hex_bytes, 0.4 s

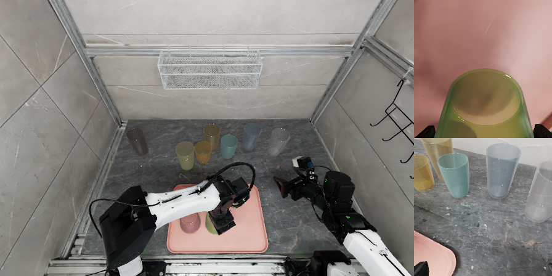R 300 623 339, -39 43 81, 90 1 43, 92. L 39 725 214, 1 100 1, 47 0 -88, 76. Camera 800, 0 77 64, 100 0 0

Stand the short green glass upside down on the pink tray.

80080080080B8078060007F77FF8077FF7F37FF9F6
